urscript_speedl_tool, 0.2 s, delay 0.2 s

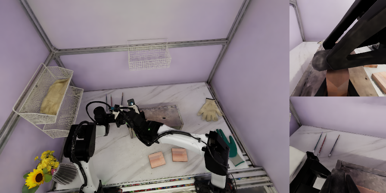R -85 652 417, -33 43 84, 93 -1 36, 22. L -90 708 417, 100 0 8, 8 0 -100, 21. Camera 882, -1 78 63, 100 2 0

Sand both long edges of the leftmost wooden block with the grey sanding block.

speedl(in_tool([-0.010, 0.039, -0.006, -0.01, 0.01, 0.00]), a=5) # right
rq_move(255) # right
speedl(in_tool([0.000, 0.000, 0.000, 0.00, 0.00, 0.00]), a=5) # left
rq_move(255) # left
